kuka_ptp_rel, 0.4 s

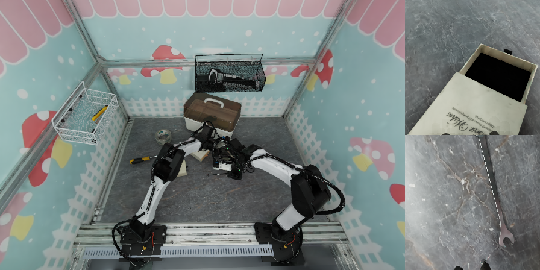R joints 33 94 64 -50 -11 -46, 257 -105 74, 5 24 -97, 98 -19 0, 10. L joints -33 141 105 -14 52 44, 411 -114 50, -9 -88 -48, -99 10 -1, 26. Camera -124 46 887, 62 -1 -78, -1 -100 1

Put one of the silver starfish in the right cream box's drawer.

R: PTP_REL {A1 -9.47, A2 6.35, A3 6.43, A4 -3.66, A5 -4.93, A6 -17.04}
R: GRIP(6.7)
L: PTP_REL {A1 -0.06, A2 -0.28, A3 -0.60, A4 0.75, A5 -0.27, A6 -0.54}
L: GRIP(26.6)
